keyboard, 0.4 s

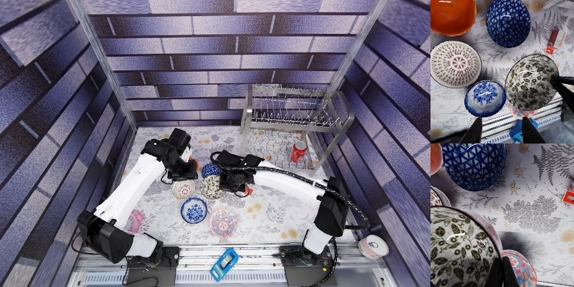R 46 732 362, -22 96 19, 97 24 -8, 4. L -101 656 370, 30 94 15, 95 -29 -9, 42. Camera 884, 0 77 64, 100 1 0

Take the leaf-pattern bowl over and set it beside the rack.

R> a3 r1 w1 x4 L> x1
